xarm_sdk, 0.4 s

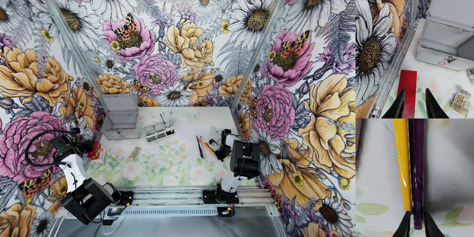R 244 -355 13, -1 1 -100, 58 -81 -1, 23. L 259 467 199, 74 13 -66, 27 -96 11, 34. Camera -149 -51 902, 65 -1 -76, -1 -100 0
right.set_servo_cartesian([243.9, -355.2, 13.2, -179.2, 0.4, 35.5])
right.set_gripper_position(207)
left.set_servo_cartesian([258.5, 467.3, 198.6, 170.4, -48.1, 22.9])
left.set_gripper_position(308)

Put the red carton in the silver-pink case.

right.set_gripper_position(209)
left.set_servo_cartesian([239.6, 471.2, 180.4, 176.6, -45.1, 15.3])
left.set_gripper_position(318)
